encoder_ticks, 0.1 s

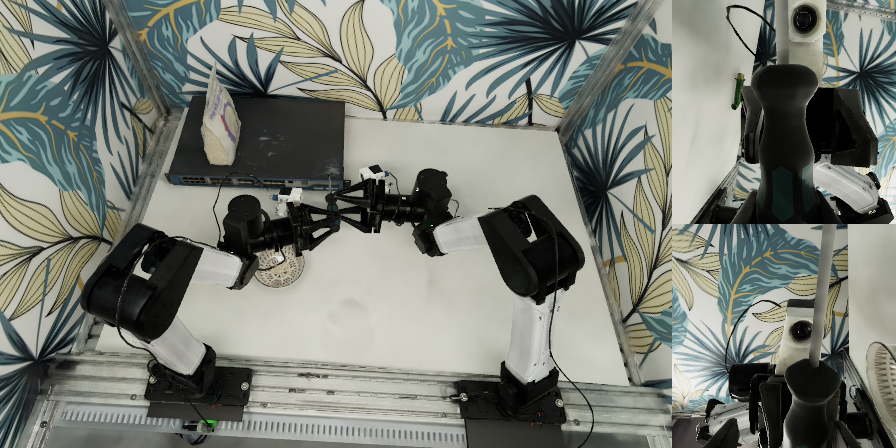R joints 28 117 55 63 -61 98, 337 49 169, 0 100 1, -15 1 -99, 52. L joints -20 92 26 60 49 -95, 299 59 163, 34 -94 -7, 20 0 98, 30. Camera -131 46 869, 52 1 -86, 5 -100 2
2371,3385,2679,2766,1357,3168,52,1822,3092,2339,2731,2608,971,30

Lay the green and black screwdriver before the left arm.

2321,3300,2625,2604,1327,3070,52,1920,2968,2330,2474,2696,1131,10
